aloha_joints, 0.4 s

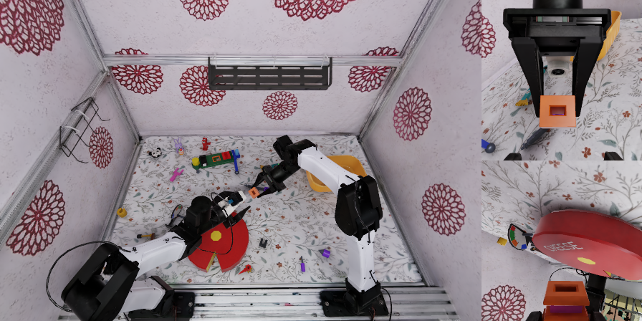R joints 24 121 104 -66 -48 76, 338 -7 145, -23 70 -68, -77 -55 -31, 32. L joints -35 74 24 35 16 22, 284 51 164, 61 -76 -24, -79 -54 -30, 54. Camera -129 61 885, 64 -1 -77, -1 -100 0
[-0.607, 1.297, 0.421, 0.618, 0.271, 0.378, 0.61, 0.426, 2.115, 1.823, -1.150, -0.836, 1.322, 0.36]

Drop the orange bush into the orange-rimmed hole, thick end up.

[-0.607, 1.297, 0.422, 0.611, 0.271, 0.378, 0.62, 0.424, 2.110, 1.817, -1.155, -0.848, 1.320, 0.23]
